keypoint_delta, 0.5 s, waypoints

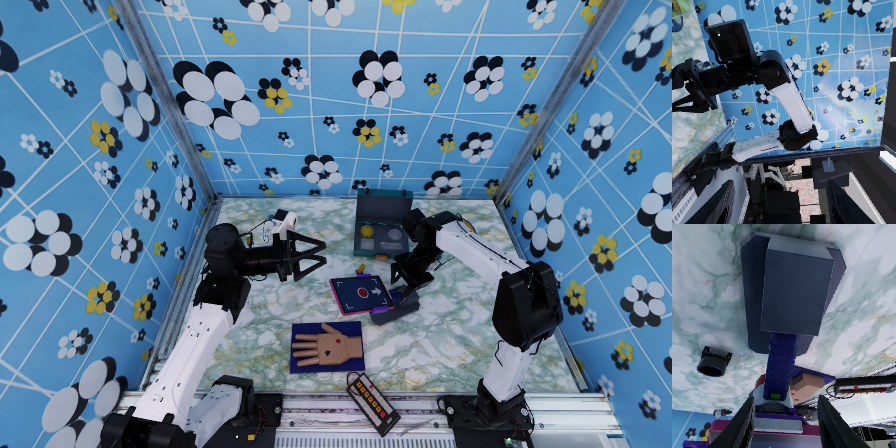R 179 767 402, -32 93 -19, 51 0 -86, 45. L -35 521 351, 99 0 14, 1 -99 -12, 65. Camera 883, 0 77 64, 100 0 0

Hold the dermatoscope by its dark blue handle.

R499509499525508519502503508 L500500500500495499500504501
